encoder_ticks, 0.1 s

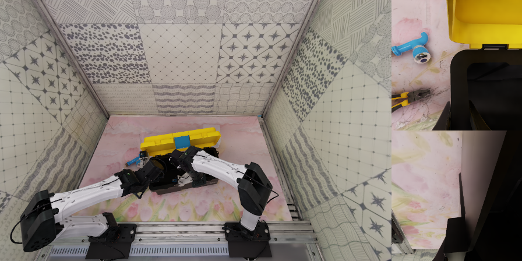R joints 55 100 81 -79 14 -45, 196 -101 123, 11 -25 -96, 98 19 6, 17. L joints -50 71 43 -34 -35 -52, 248 152 117, 66 5 -75, 15 -99 6, 20. Camera -120 -70 884, 63 -1 -77, -1 -100 0
2672,3181,2967,1146,2211,1531,17,1474,2859,2539,1656,1654,1457,20

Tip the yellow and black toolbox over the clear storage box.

2672,3177,2970,1147,2207,1519,0,1476,2859,2540,1647,1647,1464,0
